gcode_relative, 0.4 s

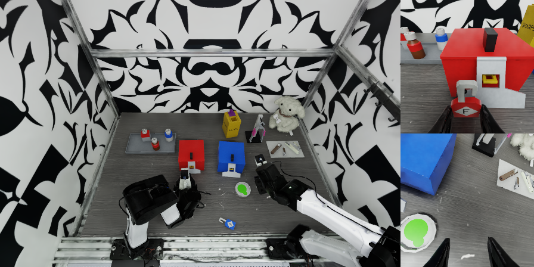R 257 -219 117, 67 -10 -74, 21 -92 32, 44. L 293 128 50, 97 6 -24, 5 -100 -1, 31. Camera -128 72 892, 63 -1 -78, -1 -100 1

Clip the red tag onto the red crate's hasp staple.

T1 G91 G1 X0.0 Y0.0 Z0.0 A0.0 B0.0 C0.0 S43.5
T2 G91 G1 X12.3 Y0.2 Z-2.4 A-0.1 B0.2 C-0.2 S26.4
